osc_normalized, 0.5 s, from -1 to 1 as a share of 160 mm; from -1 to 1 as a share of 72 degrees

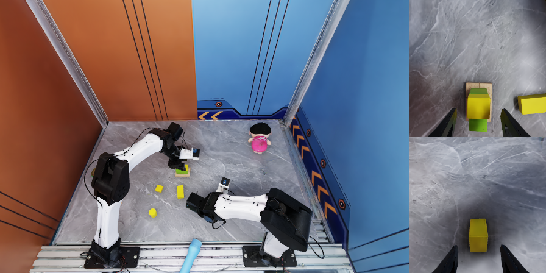R 211 -131 59, 59 -26 -77, -40 -92 1, 53. L 380 44 87, 3 -36 -93, -100 4 -5, 53. Camera -129 -65 899, 65 0 -76, -1 -100 -1

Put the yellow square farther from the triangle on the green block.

[0.000, 0.000, 0.000, 0.000, 0.000, 0.000, -0.17, -0.420, 0.610, -0.106, 0.026, 0.026, -0.161, -0.17]
